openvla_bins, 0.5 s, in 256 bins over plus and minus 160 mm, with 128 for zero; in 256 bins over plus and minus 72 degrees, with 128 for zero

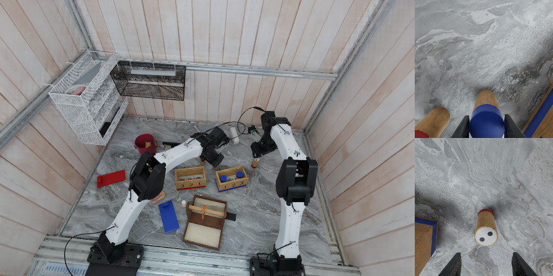R 249 78 943, -7 54 84, 90 -34 29, 49. L 40 113 969, 25 39 89, 72 54 -44, 34. Camera 880, 2 -64 -77

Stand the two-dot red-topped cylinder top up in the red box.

127 149 151 128 128 128 138 121 121 109 128 127 129 133
